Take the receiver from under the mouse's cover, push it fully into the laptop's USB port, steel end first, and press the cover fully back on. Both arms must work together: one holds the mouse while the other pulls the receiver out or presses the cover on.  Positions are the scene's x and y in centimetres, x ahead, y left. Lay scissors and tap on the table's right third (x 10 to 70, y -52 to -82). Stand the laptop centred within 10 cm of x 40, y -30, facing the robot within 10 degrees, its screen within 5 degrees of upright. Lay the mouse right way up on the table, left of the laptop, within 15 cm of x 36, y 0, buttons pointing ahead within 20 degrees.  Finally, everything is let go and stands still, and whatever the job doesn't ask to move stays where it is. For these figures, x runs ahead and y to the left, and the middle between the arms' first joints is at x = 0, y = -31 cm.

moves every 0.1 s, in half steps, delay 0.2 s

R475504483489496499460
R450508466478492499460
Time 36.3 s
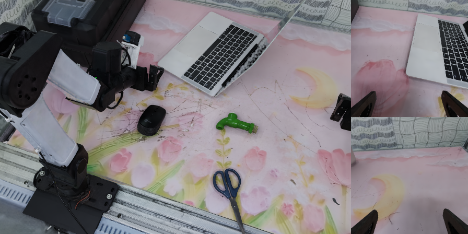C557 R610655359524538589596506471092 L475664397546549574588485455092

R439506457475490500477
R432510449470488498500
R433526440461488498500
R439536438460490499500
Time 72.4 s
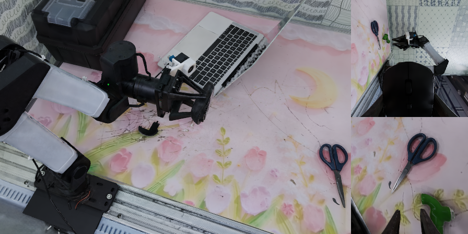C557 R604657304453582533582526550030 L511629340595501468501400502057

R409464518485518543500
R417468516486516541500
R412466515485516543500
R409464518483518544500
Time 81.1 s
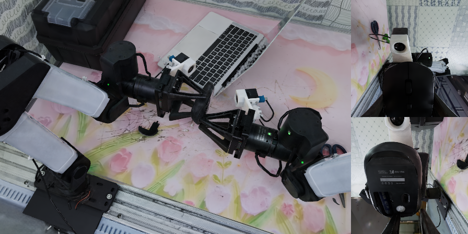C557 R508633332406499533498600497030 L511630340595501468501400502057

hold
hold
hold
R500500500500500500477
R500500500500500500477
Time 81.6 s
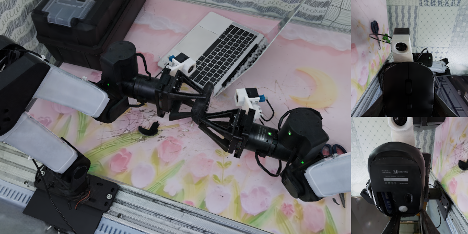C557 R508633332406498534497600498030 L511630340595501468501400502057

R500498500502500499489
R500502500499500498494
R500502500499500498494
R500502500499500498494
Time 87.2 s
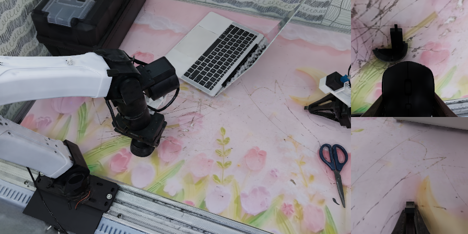C557 R587673365424558528534499594013 L476662336506600499591494458057

R497496499 L468512494499500517490
L468512492499498517490
L468510492499500517490
L470510491499500515490
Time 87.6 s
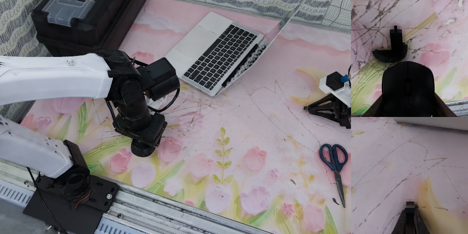C557 R586673365423558528535501594013 L476663336506600500591494458057

L477506493498500511490
L485504494498500507490
L493500498
hold
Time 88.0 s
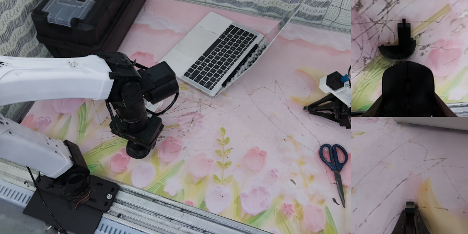C557 R586673365423558528535501594013 L473664335500600499591499458057

hold
hold
hold
R501498502500500500521 L510500530503500497490
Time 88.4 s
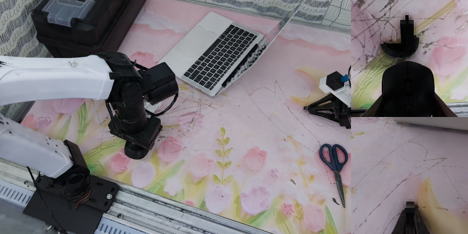C557 R586673365423558528535501594013 L472664335499600499591500458057

R501498502500500500521 L518502559504498494490
R501498502500500500516 L521500556506500494490
L535492573511502488490
L541488577512506485490
L538488574512504485490
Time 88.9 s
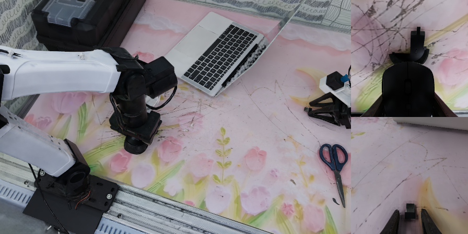C557 R586673365423558528535501594033 L472666340497600498592502460057

R504490501 L536492568510506486490
R508484499 L533492559511506488490
R511478501 L530494557509506489490
R513476502 L531494553509504489490
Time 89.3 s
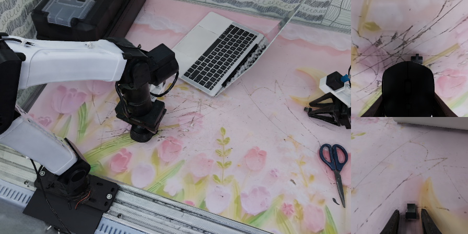C557 R586672364423557527535503594033 L475666349500600501592500460057

R510480503506498498500 L526490540509504489490
R510478503506498498500 L522496528506504492490
R510476503508498497500 L518500521504504492490
R512474504507498496500 L515506520502502495490
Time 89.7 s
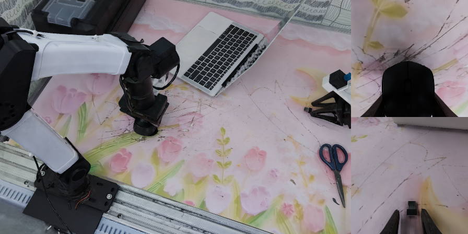C557 R587671364422557527536505593033 L476667353501600502591500459057

R511472502507498496500 L515508518502502495490
R512470504507498496500 L514510516502502495490
R511474502507498496500 L513508514502500493490
R510480503507498496500 L511504513502500493490
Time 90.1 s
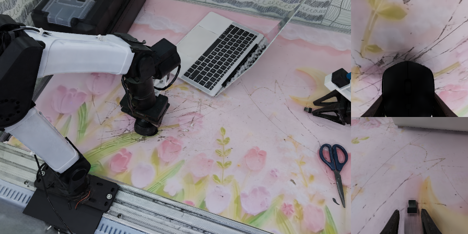C557 R588669363422557527536505593033 L476669354500600501591500459057

R508484504507498496500 L510502511502500495490
R508486504507498496500 L509500508
R508486504509498495500 L509500508
R508486504509498495500 L509500508
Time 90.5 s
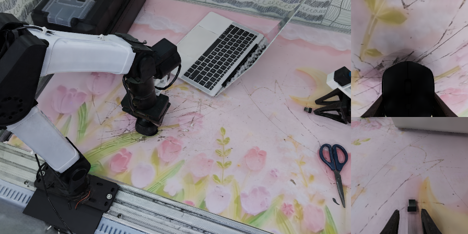C557 R588668363422557527536505593033 L477669354501600502591500459057

R506488504507498496500 L508500506
R503494503 L506500504
L505498502
hold
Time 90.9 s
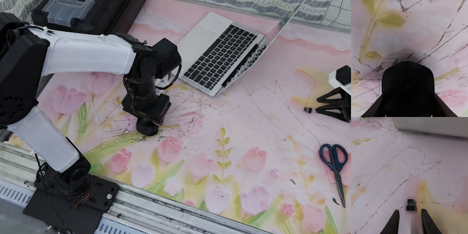C557 R589666364423557528535501594033 L477670355502600503591500459057

hold
hold
R495474498498504501522 L500504500
R490444497499508503522 L499506498498500501490
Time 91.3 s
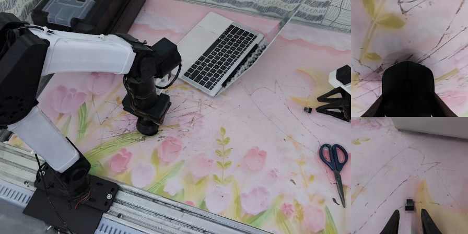C557 R589666364423557528535501594033 L477670355502600503591499459057

R490442497499508503511 L499508498
R470452487496522508500 L496510495495500504490
R451476479493536515500 L496512495495500504490
R437486475494548521500 L496514495
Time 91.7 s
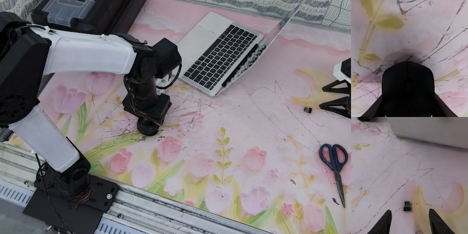C557 R589657364425558533538496592054 L477670355502600502591499459057

R436476499503552520500 L496514495
R444466515508556518500 L497516497
R449464524511558520500 L497520497503500501490
R451464525511560520500 L496524495504500501490
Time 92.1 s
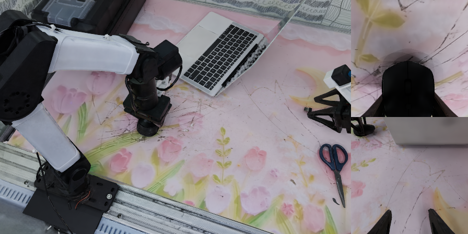C557 R577655355430555546558506581054 L477672355501600501591500459057

R456462526510562518500 L496524495
R460460526510564518500 L494528494504500499490
R465454527512568517500 L494532494504500501490
R467454526512570517500 L494538494506500500490
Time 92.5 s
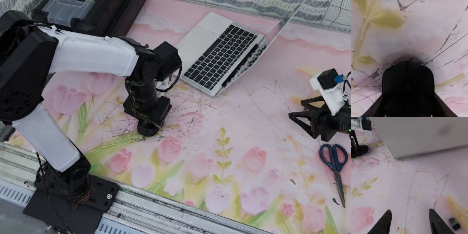C557 R566652352439550562575511565054 L477673355502600502591499459057

R469454525512572517500 L494542494
R475454525511574520500 L494542494
R479456524511576520500 L494542494
R482458523511578520500 L492542494
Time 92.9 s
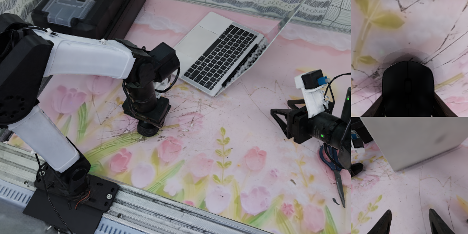C557 R555648351454547576588514545054 L477673355504600504591498459057

R486458522512578521500 L492542494
R490458520513580521500 L492542494
R491450524516580522500 L492542494
R487444530516580522500 L492542494
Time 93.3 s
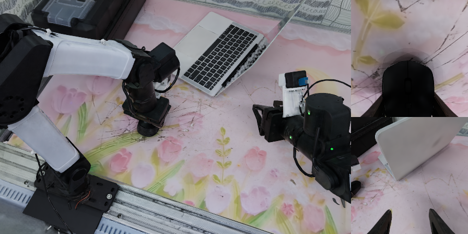C557 R546645350473546585596519520054 L477673355504600504591498459057

R488450527514580523500 L492542494
R488458521513580521500 L494542494
R488466515511580520500 L492542494
R487470511511578520500 L492542494
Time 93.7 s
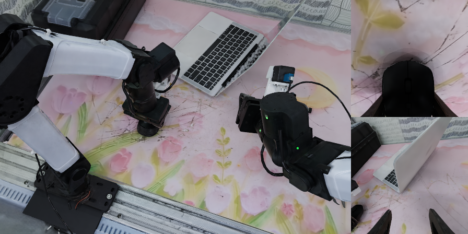C557 R537638352496542591596526493054 L477673355504600504591498459057

R487472506511576520500 L492542494
R489478504510574518500 L494542494
R487482500509572514500 L494542494
R507500508509556508500 L492542494
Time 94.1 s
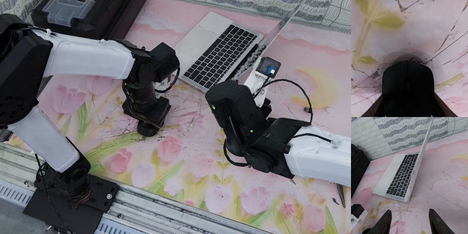C557 R530632355520542589587535465054 L477673355504600504591498459057

R527514512509540501500 L492542494
R541524514507526496500 L492542494
R530518521509518497500 L492542494
R521516525509514497500 L492542494
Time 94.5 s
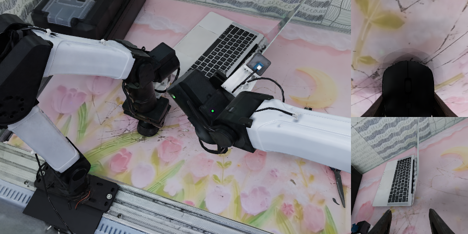C557 R529632356534543584577538449054 L477673355504600504591498459057

R513514525509512497500 L494542494
R508516525509510497500 L492542494
R507514527510510499500 L492542494
R505510528510508499500 L492542494
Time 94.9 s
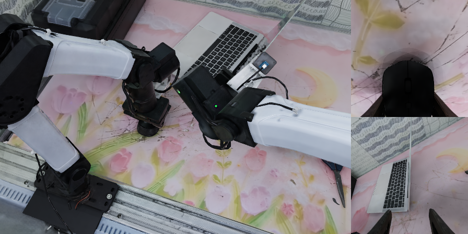C557 R532633359537543582575537446054 L477673355504600504591498459057

R501508523510508499500 L492542494
R498506518510506499500 L492542494
R496504514510504499500 L492542494
R496502514510504499500 L492542494
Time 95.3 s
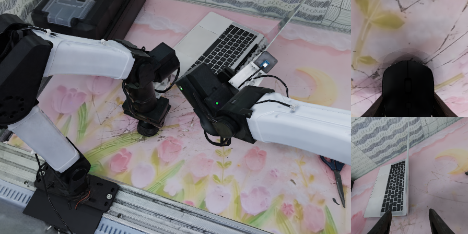C557 R533634360539543581574537445054 L477673355504600504591498459057

R498502511510506499500 L492542494
R499504511510506499500 L492542494
R501502508508506497500 L492542494
R502500506506504500500 L494542494
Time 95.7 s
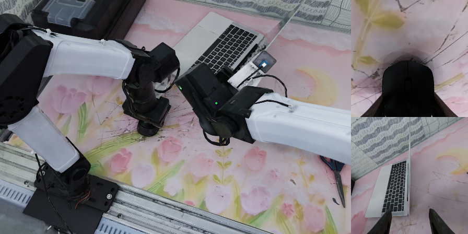C557 R532635361539542582574538445054 L477673355504600504591498459057

R501498504 L492542494
L492542494
L492542494
R502504499 L492542494
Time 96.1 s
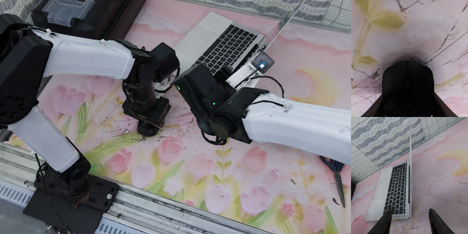C557 R532634362540539583573540445054 L477673355504600504591498459057

R501504497 L492542494
R501504497 L492542494
R501504497 L492542494
R501504497 L494542494
R501504497 L492542494
R501504497 L492542494
R501504497 L492542494
R501504497 L492542494
R501504497 L492542494
L492542494
L492542494
L492542494
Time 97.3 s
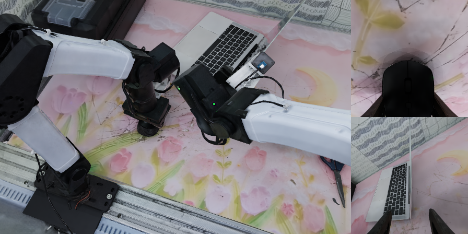C557 R532634362541539583573540445054 L477673355504600504591498459057

R505508515 L494528496
R513514532500502500500 L497516497501500502490
R518520547 L497500499
R514522552 L500484500
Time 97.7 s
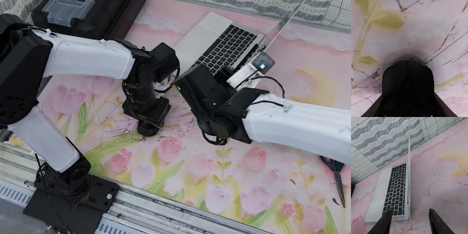C557 R534635363542539582573539444054 L477673355504600504591498459057

R509518552501494502500 L496466506500500500490
R505514553503492503500 L492448513
R498508539503492503500 L471450533502496499490
R490500527503492503500 L451460548502494499490
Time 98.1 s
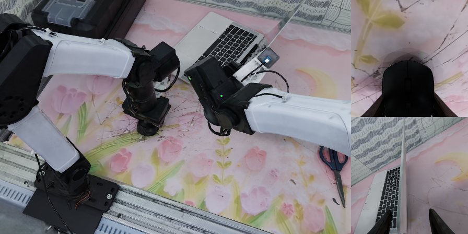C557 R539640370544540580572537442054 L477671356504600503591498459057

R484496514504494505500 L446474546502494499490
R482494510504494505500 L447482548500498500490
R486494509503494503500 L448484552502500499490
R486494509503494503500 L449484560502500499490
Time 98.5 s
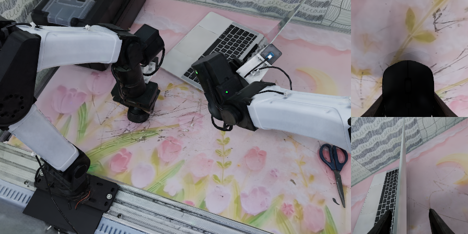C557 R540640373544540581572538442054 L469667364503600504594498465057

R487496506 L465490541
R491498503 L473500532500504500490
R494500502 L476504527
L477506531499502498490
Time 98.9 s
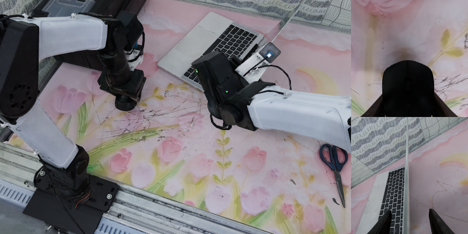C557 R539640374542539582573539444054 L461666372503600505595499468057

L480504534
L494506527505502496490
L502508518505502496490
L506512513
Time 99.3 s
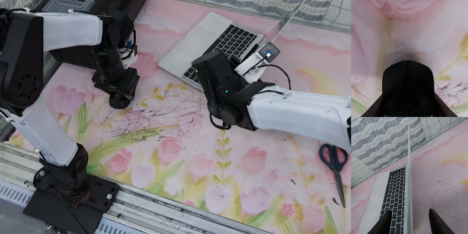C557 R539640374541539582573540444054 L456669375502600503595499469057

L504516507
L501520502
L499522498
L499522496
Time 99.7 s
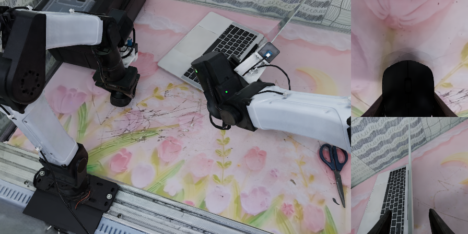C557 R538640374541539582573540445054 L457670377504600506595498468057

L501516497
L501510497
L501506496
L501506496
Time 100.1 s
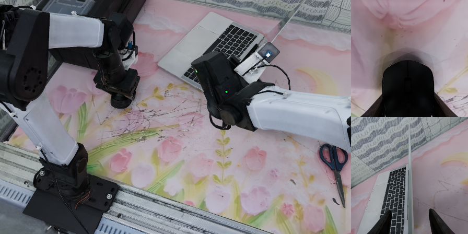C557 R538640374541539582573540445054 L456672377504600506595498468057

L500506494
L500504494
L501502496
hold
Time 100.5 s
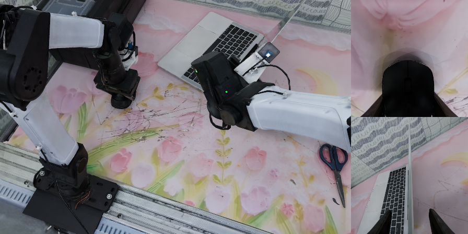C557 R538640374541539582573540445054 L457673377504600505595498468057

hold
R491492480
R481482462
R479474452
R490464453503508501500
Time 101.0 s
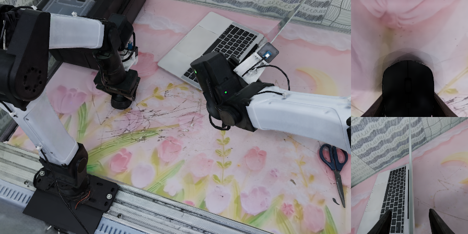C557 R536641372540540582574539445054 L457673377504600505595498468057

R518454483505516502500
R534446512508520504500
R549446545510524505500
R560458564510526503500
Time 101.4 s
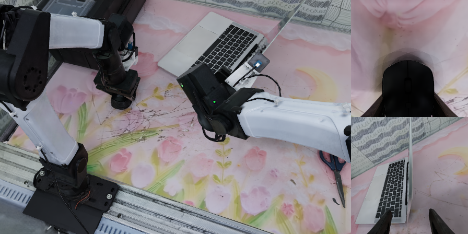C557 R533640367541542581574536444054 L457673377504600505595498468057

R563474567506526500500
R559488569501524497500
R557490569501522497500
R557484576501520497500
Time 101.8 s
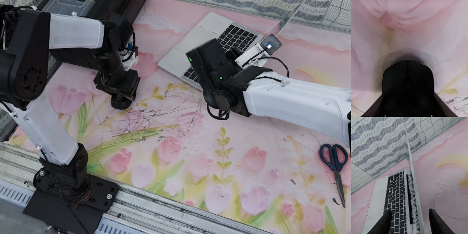C557 R542636378550540577566540436054 L457673377504600505595498468057

R547488556501516497500
R557492563500518500500
R557492569500518500500
R559492579501518502500
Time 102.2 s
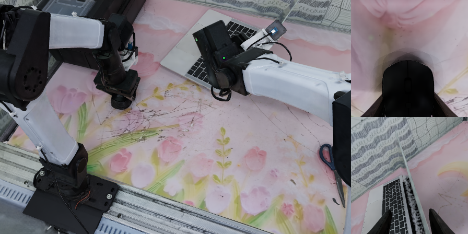C557 R547635386557539573562538431054 L457673377504600505595498468057

R552492565503514503500
R543490553503512503500
R533486548503510503500
R530484551503508503500
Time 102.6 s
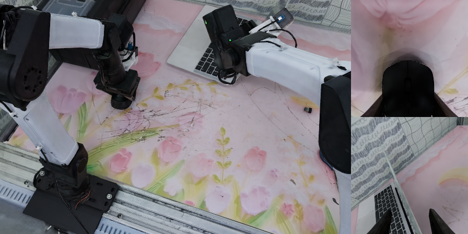C557 R554636395563539567556537426054 L457673377504600505595498468057

R530486545504508505500
R527484537506508504500
R522484535506506506500
R520484533508506506500
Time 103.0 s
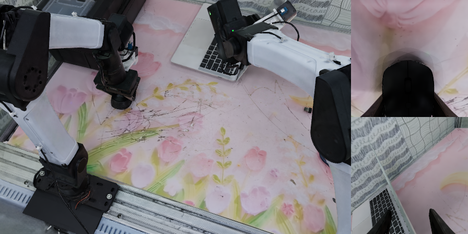C557 R557636400566540564553535423054 L457673377504600505595498468057

R517484532509504508500
R520484533509506508500
R520484535509506508500
R517484530509504508500
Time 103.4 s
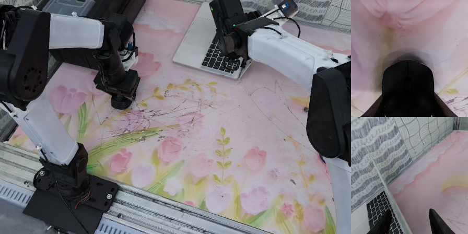C557 R559636403568540562552534422054 L457673377504600505595498468057

R512484523511502509500
R509484520511502509500
R508484518511502509500
R508484518511502509500
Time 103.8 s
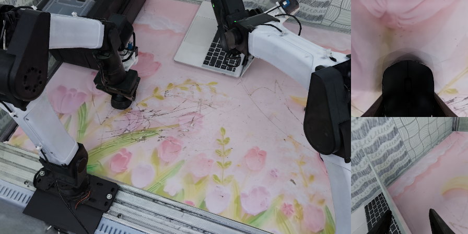C557 R560636404568539561551533421054 L457673377504600505595498468057

R509484520511502509500
R508486518511502509500
R504486518511502507500
R496488512508500506500
R490488508508498504500
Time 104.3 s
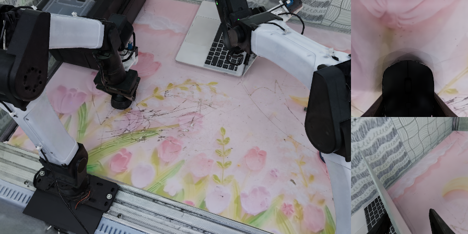C557 R563636406569540561549535421054 L457673377504600505595498468057

R492492503505500502500
R494494500
R494494500
R494494500
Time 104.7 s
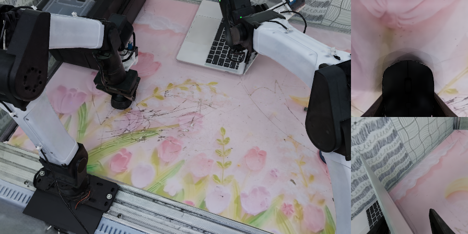C557 R563635407568540561549537421054 L457673377504600505595498468057

R520494514503492501500
R544492531503482501500
R562492545505474502500
R587488557504470505500
R614488569504470505500
R633488579504472507500
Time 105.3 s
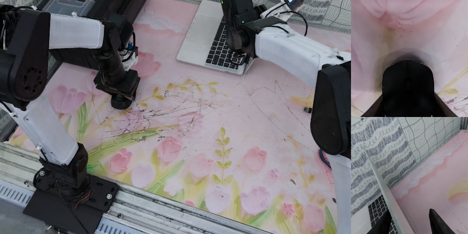C557 R562636407563539568558535426054 L457673377504600505595498468057

R628484579511480509500
R623478581517486513500
R500500500500500500500
R500500500500500500500
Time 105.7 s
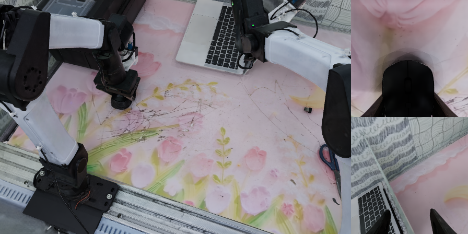C557 R566639406559545568566522428058 L457673377504600505595498468057

R504496501
R511500501503502501514
R517502501
R516506497497504499495
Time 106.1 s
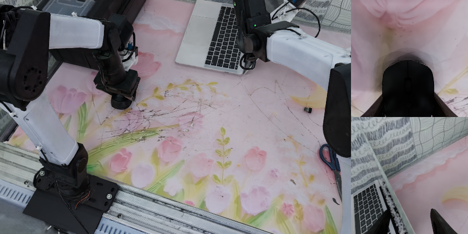C557 R564639407557545569567524429062 L457673377504600505595498468057

R514510491492502496487
R512510492493502498491
R509508497
R509508497
